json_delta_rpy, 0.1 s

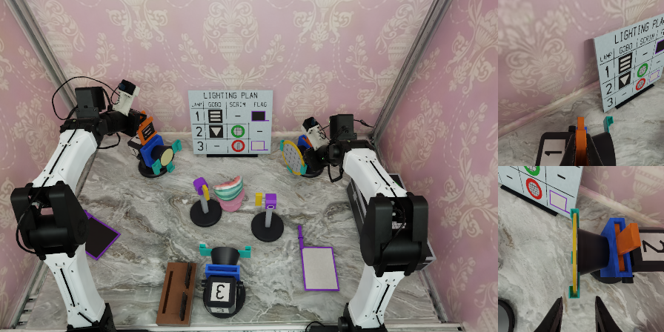R 490 -246 169, 58 28 -76, 48 -88 4, 31. L 581 280 256, 77 -40 -49, -48 -88 -3, 8. Camera -127 -39 879, 63 -1 -77, -1 -100 1

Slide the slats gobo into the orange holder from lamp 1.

{"right": {"position": {"x": -0.7, "y": -0.4, "z": -0.2}, "grip": 0.32}, "left": {"grip": 0.00}}
